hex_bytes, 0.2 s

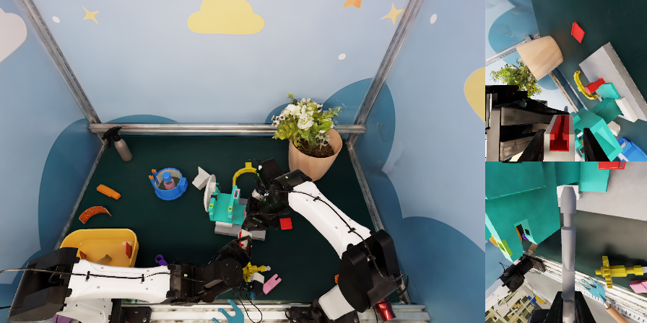R 16 731 343, -56 82 -13, 83 54 -17, 13. L 7 727 289, 49 41 77, -55 83 -9, 38. Camera 898, 0 77 63, 100 0 0

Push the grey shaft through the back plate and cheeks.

8037FD7FC800800800FFF8037FE803800800800FFF
